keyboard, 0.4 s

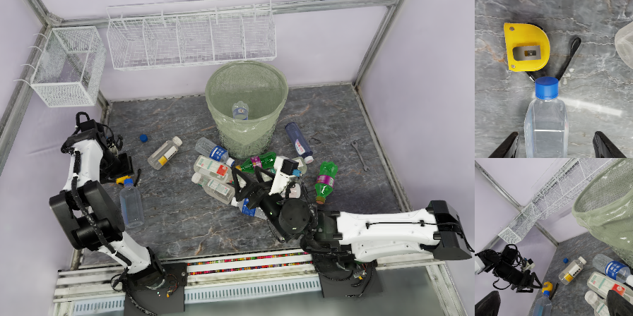R 13 621 304, -55 1 83, 62 67 40, 92. L -408 830 394, 0 100 7, 95 -2 33, 59. Camera 940, -2 87 49, 100 2 0

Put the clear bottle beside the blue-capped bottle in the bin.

R> d1 f2 s3 j1 L> a1 f42 w2
